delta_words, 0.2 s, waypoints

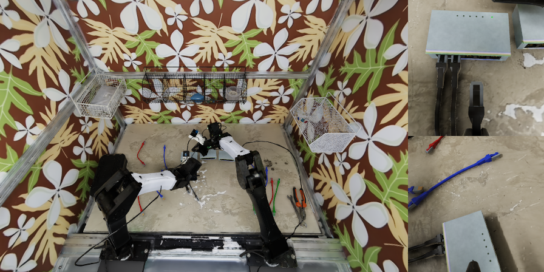R -75 811 592, -81 58 10, 26 20 94, 0. L -97 829 468, 3 74 67, 100 -3 0, 6. Camera 886, -1 76 65, 100 2 0

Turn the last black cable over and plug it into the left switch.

R right 1 down 29 near 5 tipnear 3 tipright 1 L left 5 down 27 away 7 tipnear 1 cw 1 tipleft 2 close 6
